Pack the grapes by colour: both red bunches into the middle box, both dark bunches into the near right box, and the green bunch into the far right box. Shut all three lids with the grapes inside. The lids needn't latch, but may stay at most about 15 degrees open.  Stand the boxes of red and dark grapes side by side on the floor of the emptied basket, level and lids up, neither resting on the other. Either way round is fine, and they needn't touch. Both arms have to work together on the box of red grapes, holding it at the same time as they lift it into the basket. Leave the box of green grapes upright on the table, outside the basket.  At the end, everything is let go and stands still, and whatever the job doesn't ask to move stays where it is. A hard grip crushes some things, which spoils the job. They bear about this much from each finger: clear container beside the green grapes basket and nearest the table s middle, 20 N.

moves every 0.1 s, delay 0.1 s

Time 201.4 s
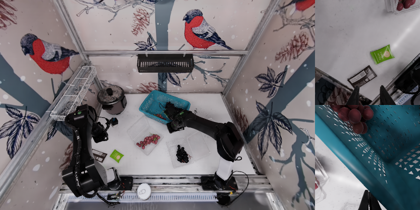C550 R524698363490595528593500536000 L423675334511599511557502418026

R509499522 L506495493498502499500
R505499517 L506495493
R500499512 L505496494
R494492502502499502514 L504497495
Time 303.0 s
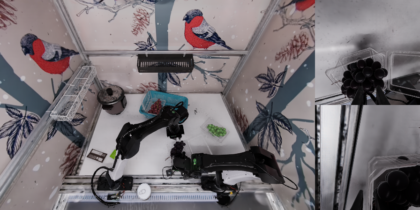C550 R536710301491598519479479596013 L532693339527595486596473502015

R499499500500502501489 L502506517515486503500
R498499500500502501493 L502505516513488501500
R498498500 L502504514509492500500
R498498500 L501504510507495500500
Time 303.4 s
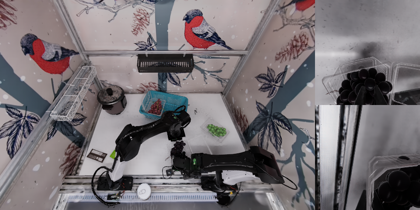C550 R536710301491598519480480596005 L532698341523597498597477509010

R499498500 L502503508506497500500
R499498500 L501504506505497500500
R499498500 L501502505504498500500
R499498500 L500500506504498500500
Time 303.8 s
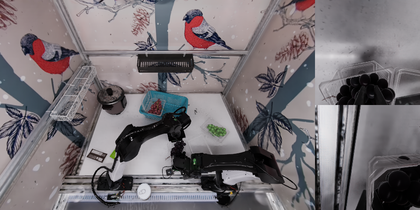C550 R536710301491598519481480596005 L533701341524597501597476511010

R499498500 L499497507504498500500
R499498500 L497497506504498501500
R499498500 L497497502503499501500
R499498500 L498497499503499501500
